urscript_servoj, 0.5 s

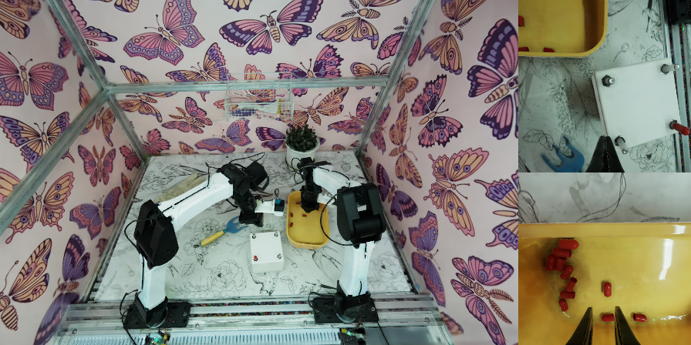R joints 12 114 84 -60 3 109, 361 -236 59, 0 -2 -100, -99 13 -1, 21. L joints -45 116 106 -73 23 50, 243 -36 156, -21 -36 -91, -98 14 17, 0. Camera -134 -38 874, 65 0 -76, -2 -100 -2
servoj([0.2067, 1.9834, 1.4625, -1.0521, 0.0438, 1.9036]) # right
rq_move(198) # right
servoj([-0.7913, 2.0192, 1.8418, -1.2742, 0.4092, 0.8682]) # left
rq_move(255) # left

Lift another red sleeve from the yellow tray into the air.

servoj([0.2189, 2.0372, 1.3973, -0.9612, 0.0831, 1.8980]) # right
rq_move(197) # right
